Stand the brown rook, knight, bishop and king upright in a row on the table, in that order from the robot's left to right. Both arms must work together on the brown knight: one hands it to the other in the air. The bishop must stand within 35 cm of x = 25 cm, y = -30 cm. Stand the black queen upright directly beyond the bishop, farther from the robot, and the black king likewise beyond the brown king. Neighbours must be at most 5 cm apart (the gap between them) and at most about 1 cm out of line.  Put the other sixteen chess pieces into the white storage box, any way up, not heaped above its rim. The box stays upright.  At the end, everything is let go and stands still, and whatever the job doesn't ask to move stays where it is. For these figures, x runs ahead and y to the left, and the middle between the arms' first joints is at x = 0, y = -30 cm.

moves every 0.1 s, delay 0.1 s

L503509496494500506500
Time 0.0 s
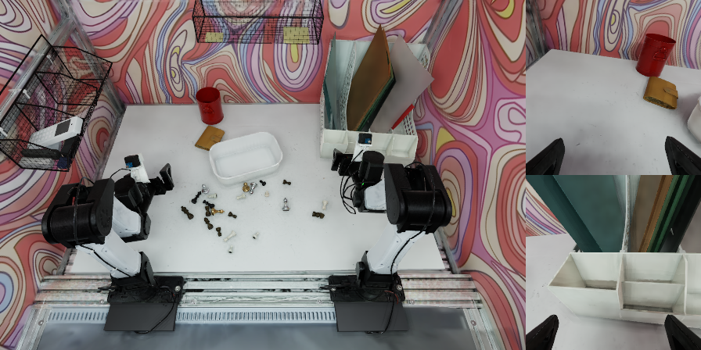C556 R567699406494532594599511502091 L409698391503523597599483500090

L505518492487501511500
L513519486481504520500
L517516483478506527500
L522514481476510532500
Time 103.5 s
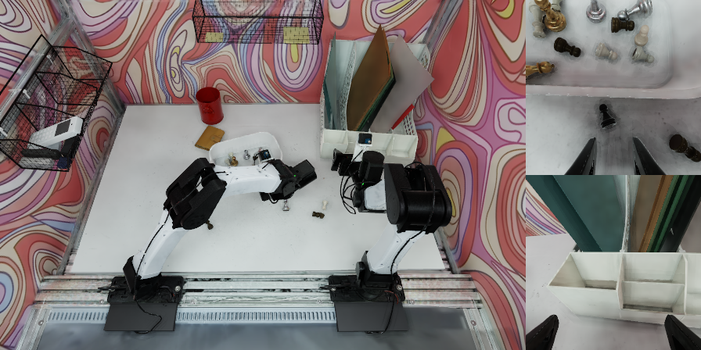C556 R567699406494532594599511502091 L500716385477578558593500537033

L489490505505497505500
L490491504504497504500
L492493503503498503500
L494494502502499502500
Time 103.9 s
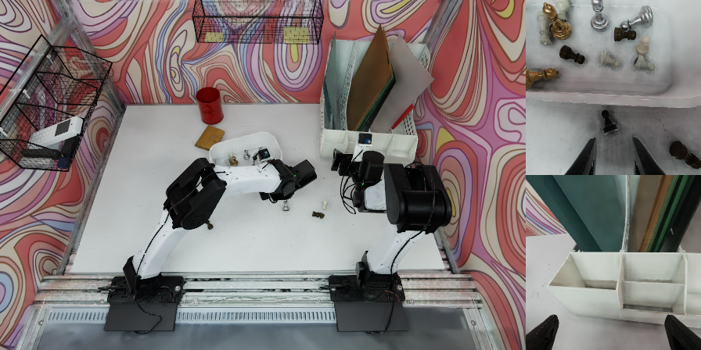C556 R567699406494532594599511502091 L498715386474575560592500539033

L497495501
L498497500
L499497499
L500498499
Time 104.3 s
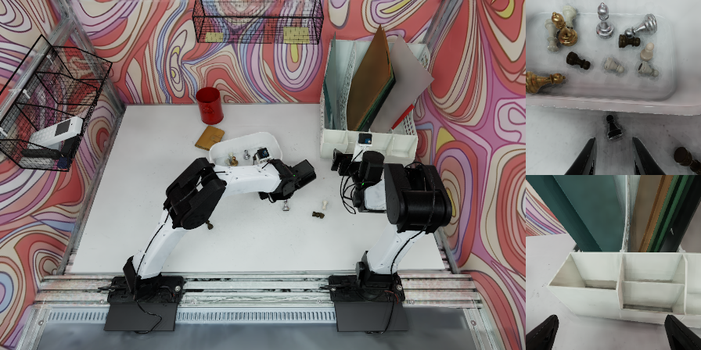C556 R567699406494532594599511502091 L497714386473574561592501539033

L500498499
L501497499
L501497500
L502497500
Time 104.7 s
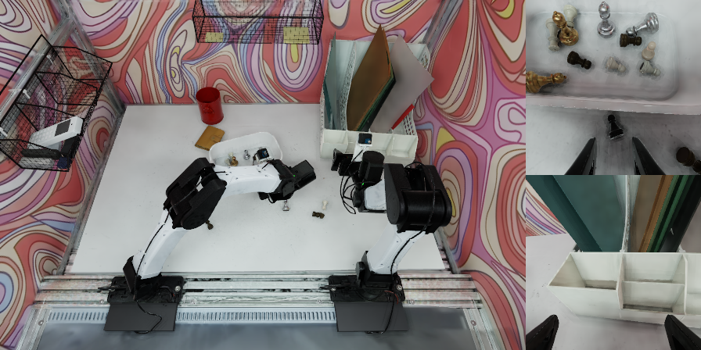C556 R567699406494532594599511502091 L497715386472574561592502539033

L502497500
L501497500
L502497500
L501498500
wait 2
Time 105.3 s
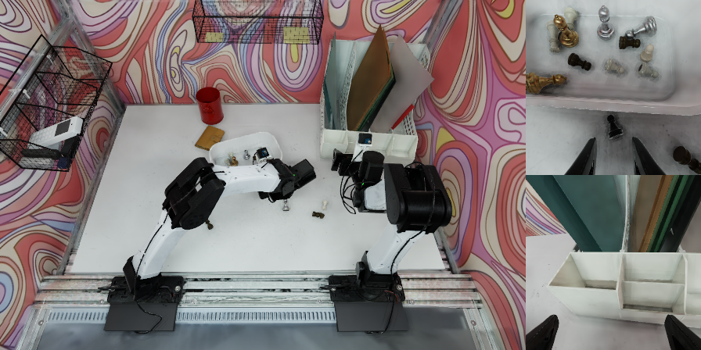C556 R567699406494532594599511502091 L497714386473574561592501539033

hold
L500508503500499500500
L499515506500498499500
L498521508
L497527508
L498528504499499501500
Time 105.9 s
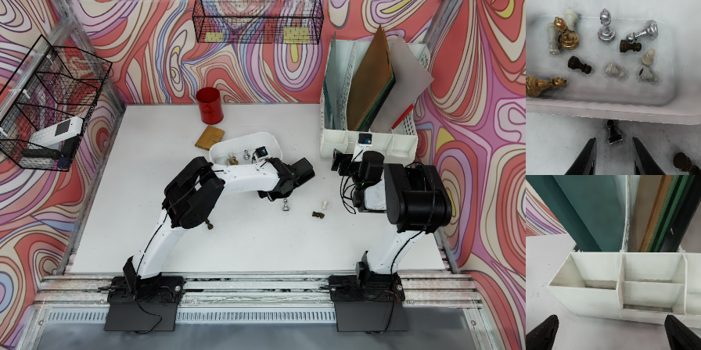C556 R567699406494532594599511502091 L496714388473574562591499541033

L499527501498499502500
L500525500497500503500
L500524499497500503500
L500521499498500503500
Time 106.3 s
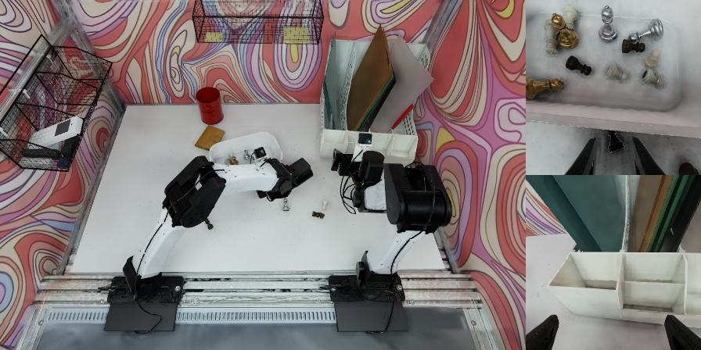C556 R567699406494532594599511502091 L496716389473574561591499542033

L500520499498500502500
L500519500498500502500
L500519500498500502500
L500517499498500502500
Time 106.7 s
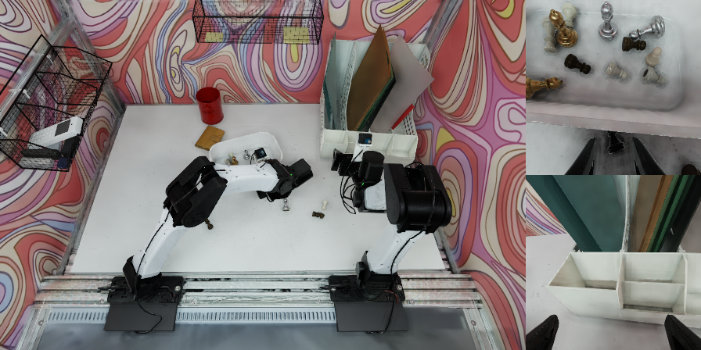C556 R567699406494532594599511502091 L496719389472574561591500542033

L501510500
L502503500
L502500500
hold
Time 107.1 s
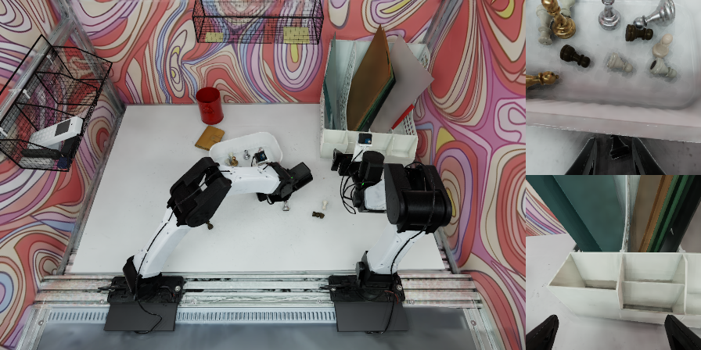C556 R567699406494532594599511502091 L495721388471574560591502542033

hold
L501500500500500500476
L501500500500500500476
L499500499499500501487
L497500498499500501495
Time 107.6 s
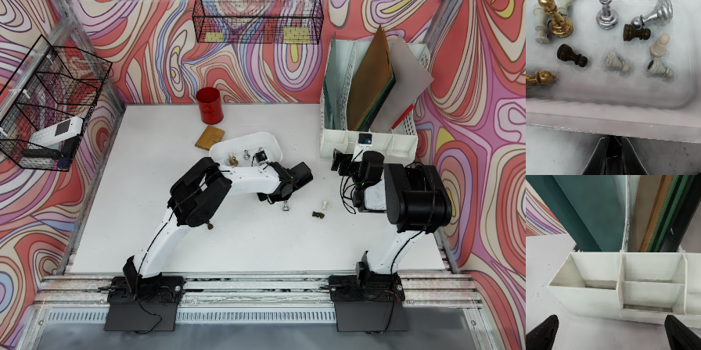C556 R567699406494532594599511502091 L496721389471575560591501542015

L496489494498500503495
L495477489498500504494
L496451487497500504504
L496428487498500503500
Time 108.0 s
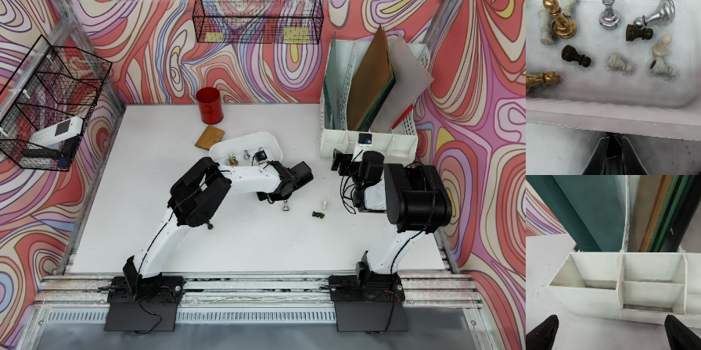C556 R567699406494532594599511502091 L495719388469575558591505542015

L497411497498501499500
L494403505499501496500
L482428525497500494500
L471458539494500494500
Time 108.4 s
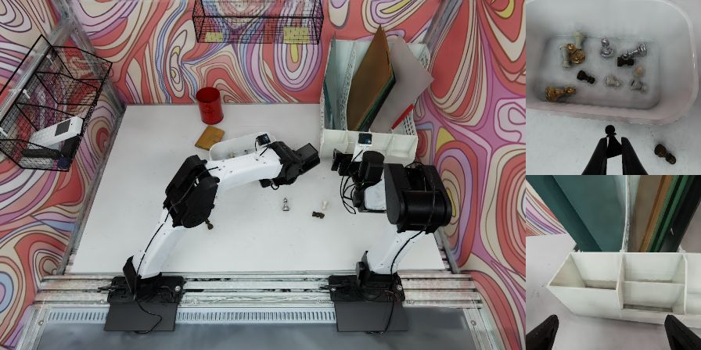C556 R567699406494532594599511502091 L498696391474577558591499542015

L459498551491498496500
L459522555491499496500
L471542547492500496500
L482556538494501497500
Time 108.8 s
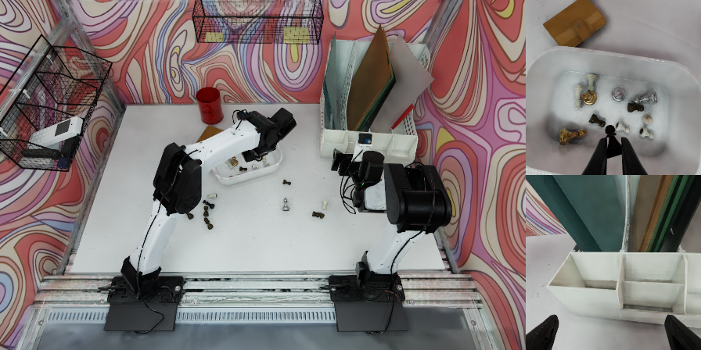C556 R567699406494532594599511502091 L482698410473583549587499550015

L493553519496503499500
L500544503497503500500
L504522498499503500500
L506506501
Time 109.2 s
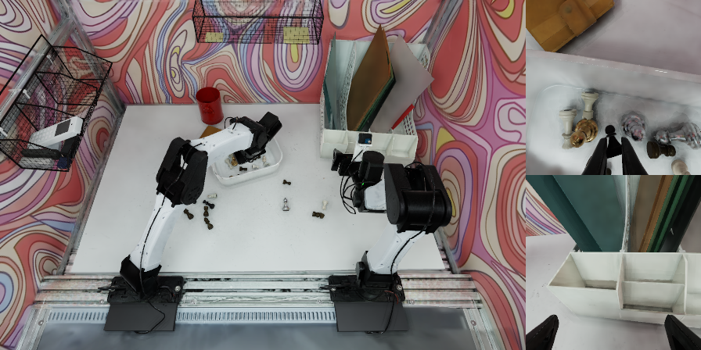C556 R567699406494532594599511502091 L478714413472586544587503550015

L505499502502502499500
L504499500
L503499499
L503500498
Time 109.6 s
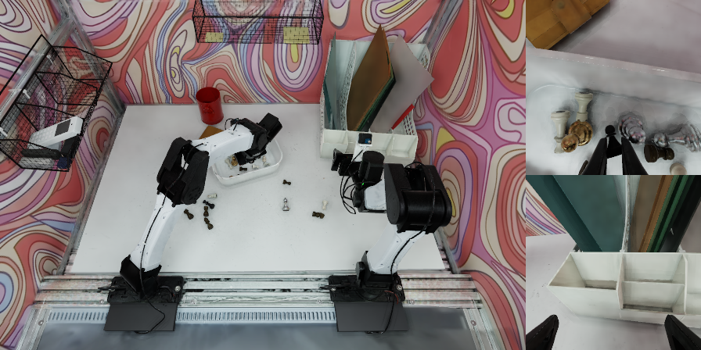C556 R567699406494532594599511502091 L479714414473585545587501550015

L502500498
L502499498
L501497499
L500497500
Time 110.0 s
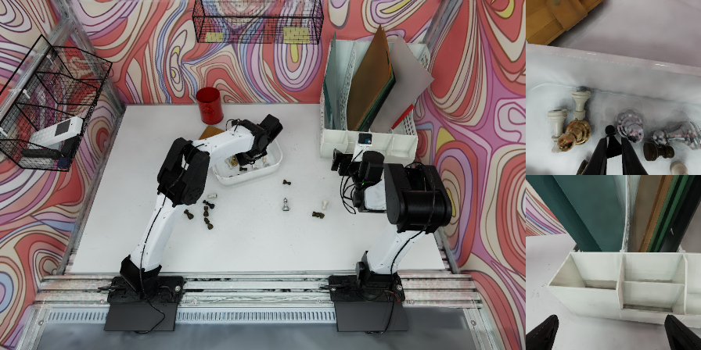C556 R567699406494532594599511502091 L480715413474585545588502548015

L499497500
L499496501
L500496501
L500496501
L500496501
L500496501
L500496501
L500496501
L500496501
L500496501
L500496501
L500496500
L500496501
L500496501
L500497501
L499497500500500500515
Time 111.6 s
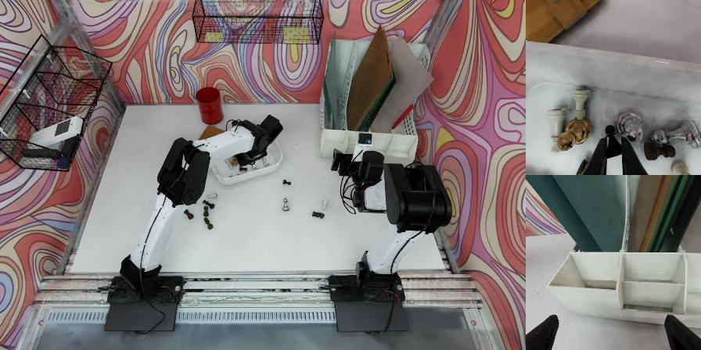C556 R567699406494532594599511502091 L479715413473585545588502548015

L498497499499500501515
L497486496498501502510
L496475494497501502500
L497452493495508502500
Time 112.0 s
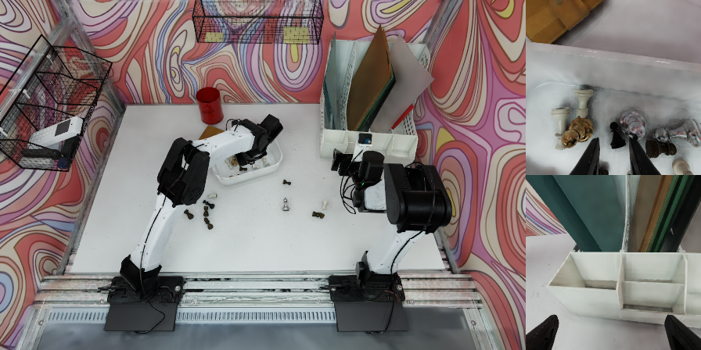C556 R567699406494532594599511502091 L479713413472586544588504548028

L499434491493515501500
L494432478488535500500
L487440466483552499500
L478462453481565501500
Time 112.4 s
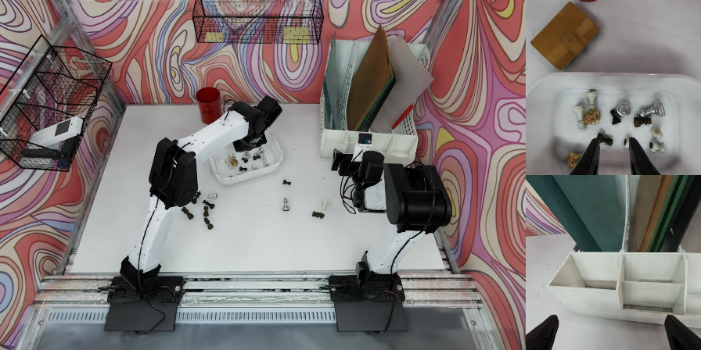C556 R567699406494532594599511502091 L478690408484588545597505524028

L476480452482572500500
L480498452488576499500
L487504454493579496500
L490510457501578492506
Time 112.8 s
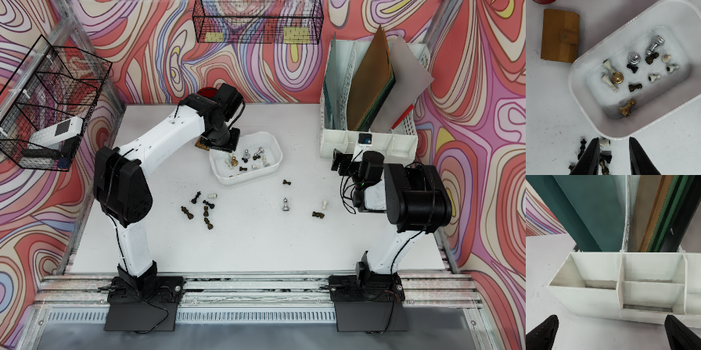C556 R567699406494532594599511502091 L464682392509594532592505460028

L491511463508576488506
L493532471512565487500
L496550479514555487500
L503567488511538489500
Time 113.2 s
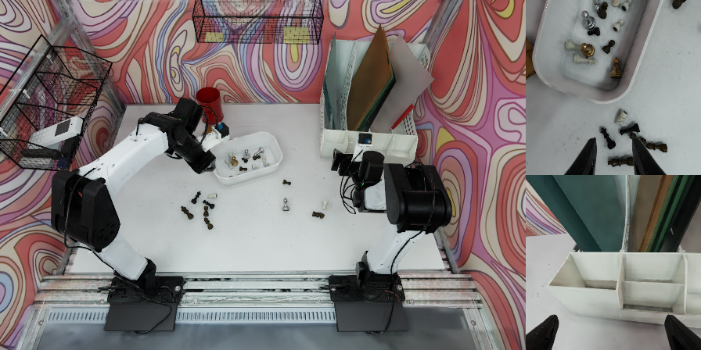C556 R567699406494532594599511502091 L454690379532592522553501416033

L507573496508525490500
L510557502505514491500
L510547503502508492500
L510528504501505493500
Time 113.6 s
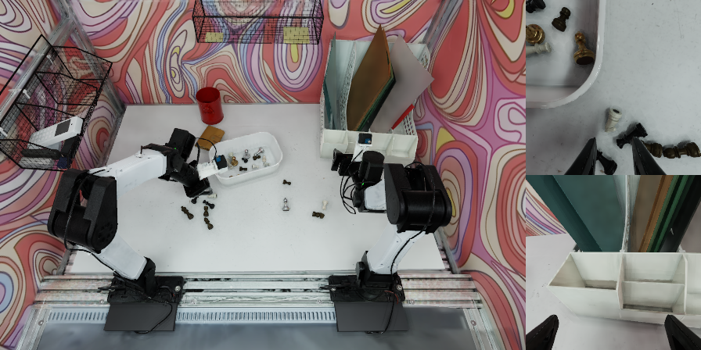C556 R567699406494532594599511502091 L452709375538591517538502407033

L509516504501503494500
L509509503500503494500
L508509500498502494500
L507510497497502495500
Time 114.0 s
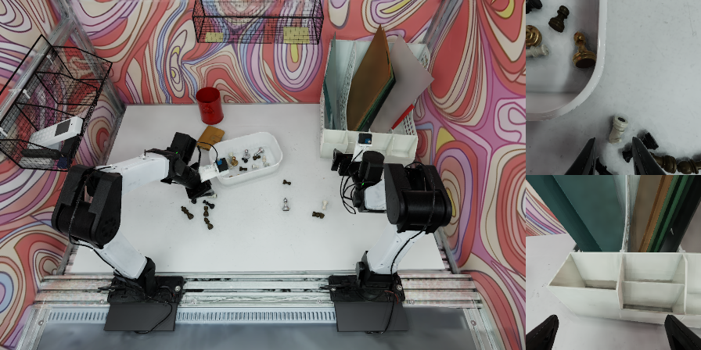C556 R567699406494532594599511502091 L453711377539590519537504407033

L507510497497502495500
L506510496497502496500
L504507496497501497500
L502503498
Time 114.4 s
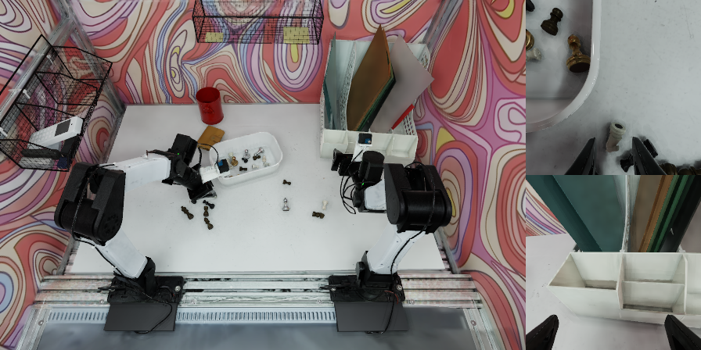C556 R567699406494532594599511502091 L455713376542589516535501406033

hold
hold
hold
hold
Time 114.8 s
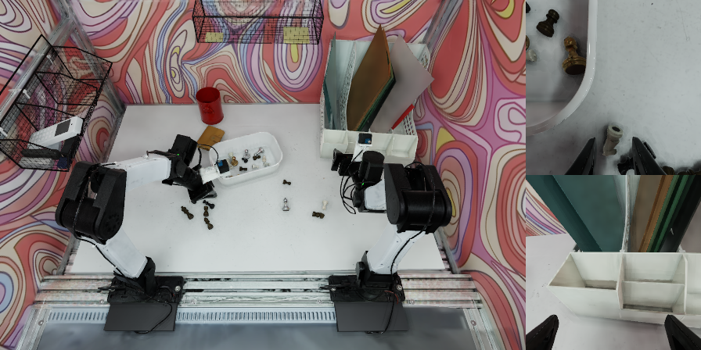C556 R567699406494532594599511502091 L455713376543589516535500406033

L500507502501501500500
L500514503502502500500
L500519502
L499521501
L500514502501501500500
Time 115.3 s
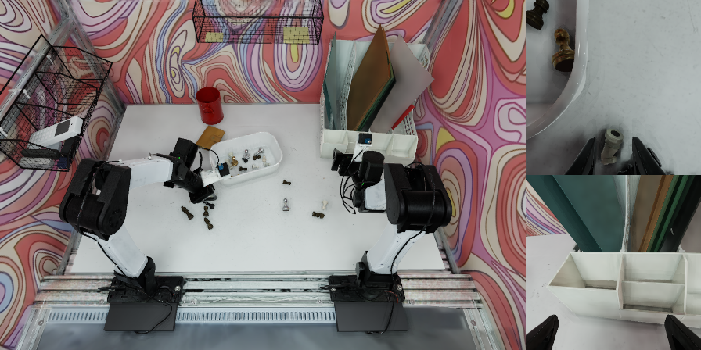C556 R567699406494532594599511502091 L455719375543589515534499406033

L500508503
L501502503
L500500502
hold
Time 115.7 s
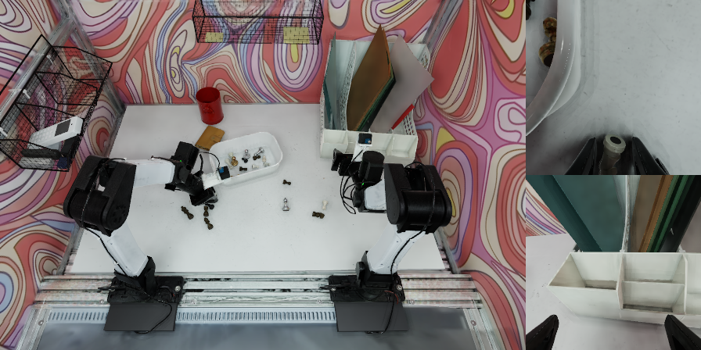C556 R567699406494532594599511502091 L455721376543589515533500406033

hold
hold
hold
L500499500499500500472
L500499500500500500472
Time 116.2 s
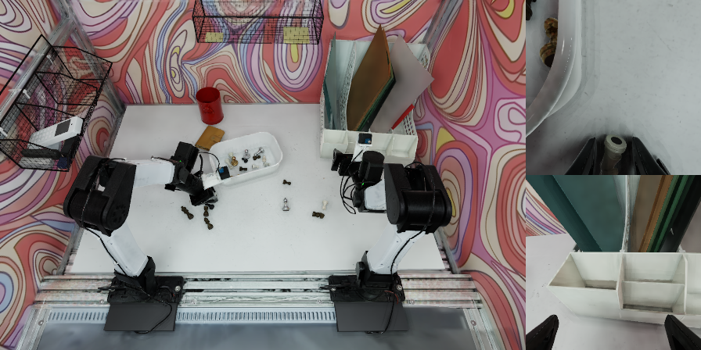C556 R567699406494532594599511502091 L455721376544589516533500406019

L500500498499500500486
L499500496497500501490
L498487492495500501490
L497473488493500501490
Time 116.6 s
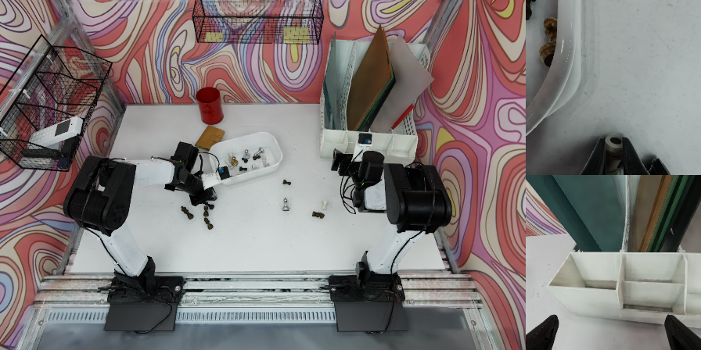C556 R567699406494532594599511502091 L454721375543589514533499406016

L500444490494501501490
L503416496497502499490
L515401509500506496490
L523402514500510494490
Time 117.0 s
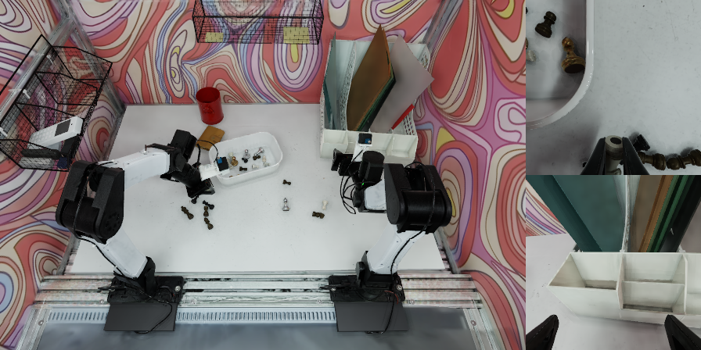C556 R567699406494532594599511502091 L456701378545588514532499405016

L535426522499515491490
L545450528497520489490
L555484538497523488490
L560503546500524486490
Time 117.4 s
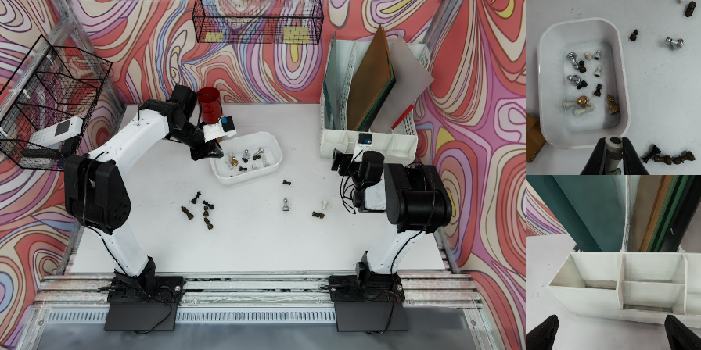C556 R567699406494532594599511502091 L468680394556582511517501401016

L552532541503520487490
L543553534505516489490
L527568518504510492490
L519576512504506494490
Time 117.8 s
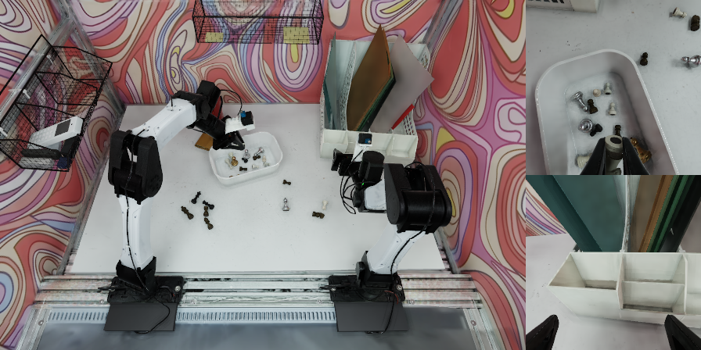C556 R567699406494532594599511502091 L481696406565576501501500400016

L511565502501504497490
L509549500501503498490
L509523502502502498490
L509506502503502498490
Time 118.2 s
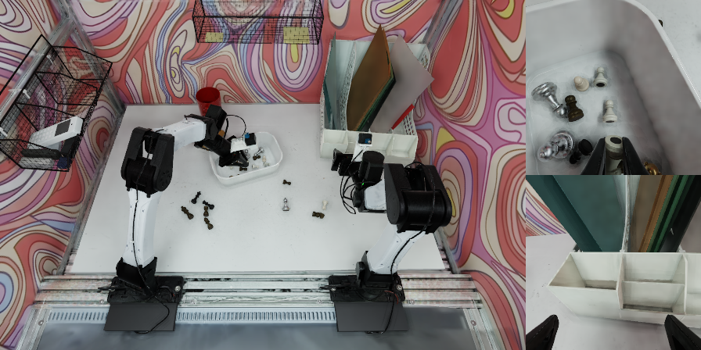C556 R567699406494532594599511502091 L481716405565576498499498400016

L507500501502501498490
L506501499
L506501497
L506501496
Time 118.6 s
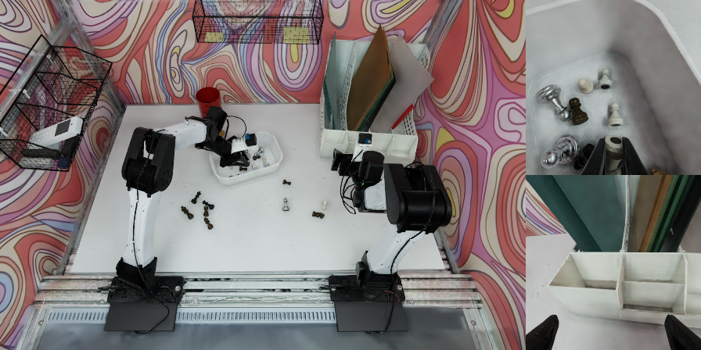C556 R567699406494532594599511502091 L482716406566575500499500400016

L505501496
L503501497
L501501498
hold
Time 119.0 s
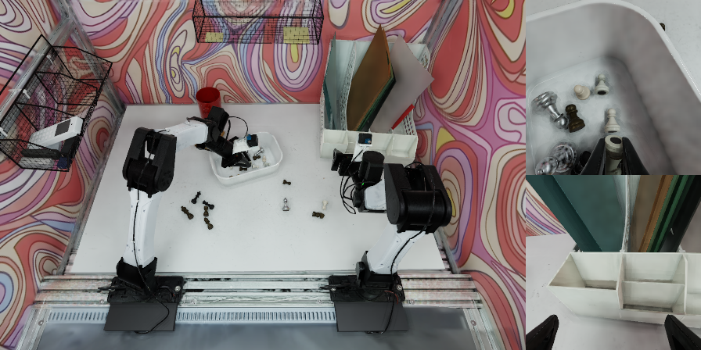C556 R567699406494532594599511502091 L484715405567575499498500400016

hold
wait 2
L499501499499500501515
L499502498498500501515
L497490495497500501512
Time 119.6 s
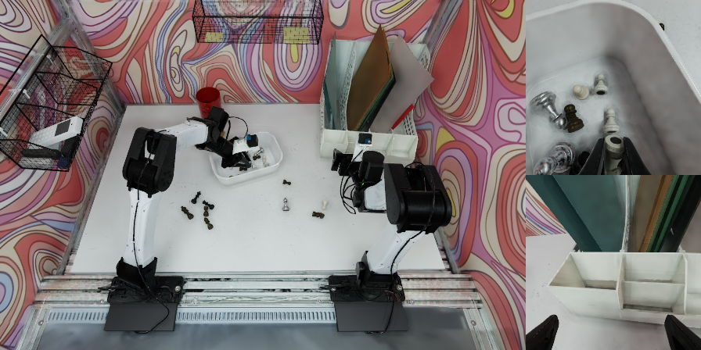C556 R567699406494532594599511502091 L484716405567575499498500400029

L496478493495500502500
L497451493494497503500
L498425495495495504500
L503410494494486507500
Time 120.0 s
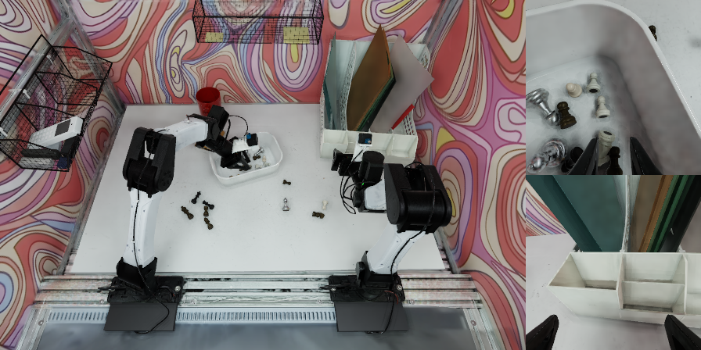C556 R567699406494532594599511502091 L483710404565576494500492400029

L505404489493478511500
L515427475488462518500
L521454465483448523500
L524489455480436525529
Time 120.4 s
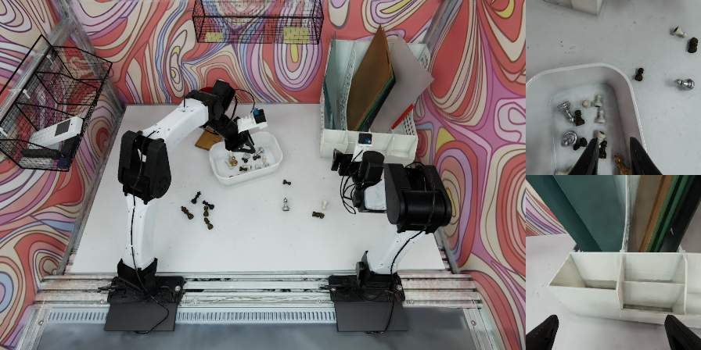C556 R567699406494532594599511502091 L491687398557582502526485405030

L523511453481429525529
L517527455486423524515
L516528462493420522500
L519531466502422519500
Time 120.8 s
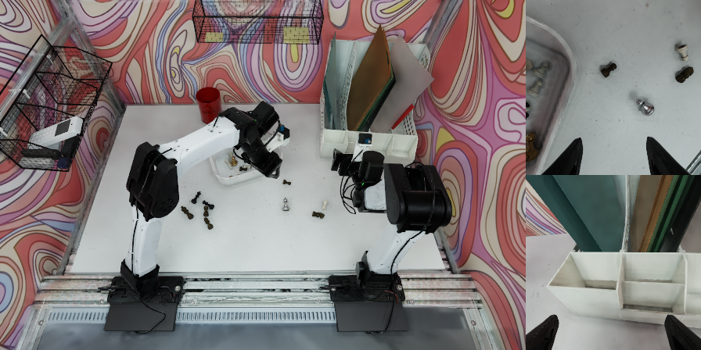C556 R567699406494532594599511502091 L504695376528596507578482440058

L523538467507425516500
L517547476508441514500
L511546488509457510500
L501531505510473505500
